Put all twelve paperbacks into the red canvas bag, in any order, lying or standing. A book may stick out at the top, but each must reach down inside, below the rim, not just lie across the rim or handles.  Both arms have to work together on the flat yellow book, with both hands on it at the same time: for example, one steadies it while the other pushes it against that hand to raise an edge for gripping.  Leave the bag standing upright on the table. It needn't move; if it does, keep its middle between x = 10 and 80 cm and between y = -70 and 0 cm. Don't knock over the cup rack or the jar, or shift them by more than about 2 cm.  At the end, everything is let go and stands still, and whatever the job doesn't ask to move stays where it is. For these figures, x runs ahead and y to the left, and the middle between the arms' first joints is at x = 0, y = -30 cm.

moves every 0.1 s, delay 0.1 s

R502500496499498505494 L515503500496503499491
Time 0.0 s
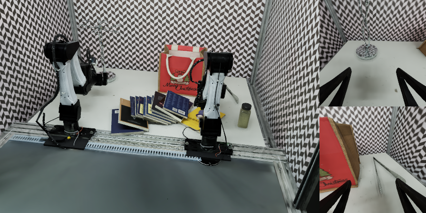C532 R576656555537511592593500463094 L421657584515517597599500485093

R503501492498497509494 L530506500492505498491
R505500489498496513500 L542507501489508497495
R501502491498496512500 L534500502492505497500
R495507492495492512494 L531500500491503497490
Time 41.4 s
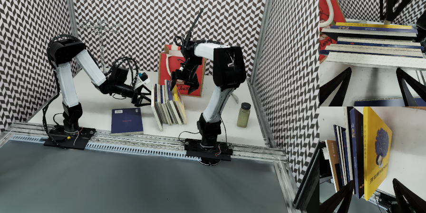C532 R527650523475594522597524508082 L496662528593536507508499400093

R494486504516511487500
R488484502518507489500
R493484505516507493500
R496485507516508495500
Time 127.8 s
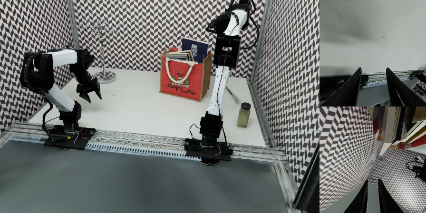C532 R565591584430534563451542423019 L427664525529595511595470512050

hold
R495497485498500500540
R490493472498500500540
R487488464499501500540
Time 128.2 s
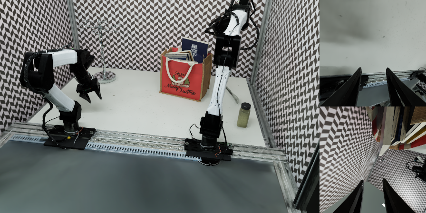C532 R565593584430535562451539422048 L427664525529595511595470512050

R483476454503500498522
R482471453506500497512
R483475457506500498500
R487484468504500499500
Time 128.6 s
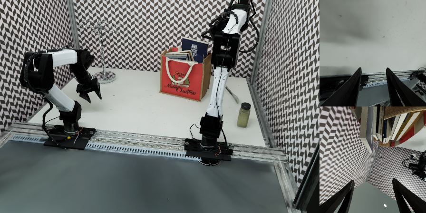C532 R561591572431537562450537422080 L427664525529595511595470512050

R490488475504499499500
R491490480504499499500
R491490480504499499500
R490488480505499499500
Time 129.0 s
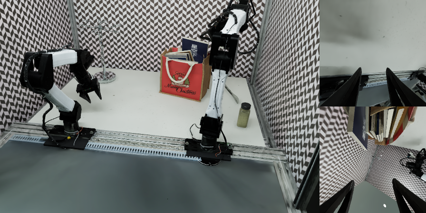C532 R558591565431537562450537422080 L427664525529595511595470512050

R491485481506499499500
R492486483506499499500
R493486485506499499500
R493487486505499499500
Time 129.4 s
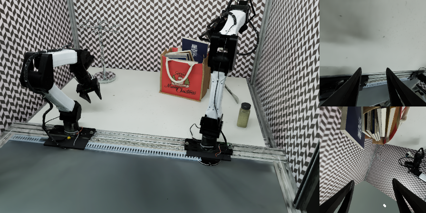C532 R556590561431537562450537422080 L427664525529595511595470512050

R492487486506499499500
R493487488505499499500
R494487490505499499500
R495487493505499499500
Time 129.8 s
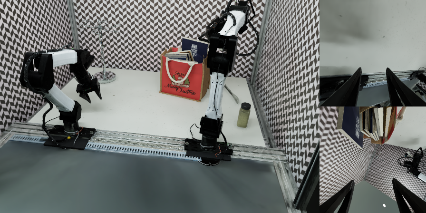C532 R556590559431537562450537422080 L427664525529595511595470512050

R496488494505499499500
R496488494505499499500
R496488494505499499500
R496488494505499499500
R497491496504499500500
R498495498
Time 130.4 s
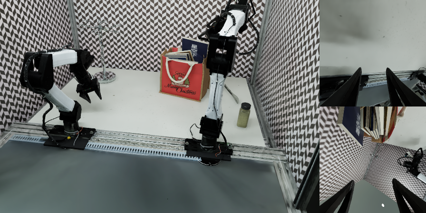C532 R555588557432536563450540423080 L427664525529595511595470512050

hold
hold
hold
R500502501
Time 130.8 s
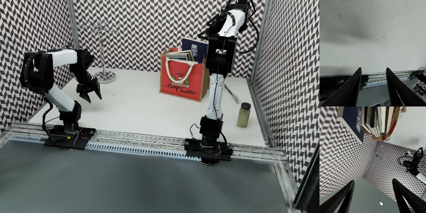C532 R554586557431534564451542424080 L427664525529595511595470512050

hold
hold
hold
hold
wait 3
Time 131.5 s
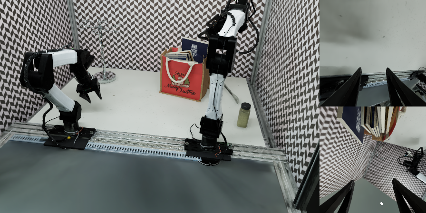C532 R554587557431534564451542424080 L427664525529595511595470512050

hold
hold
hold
hold
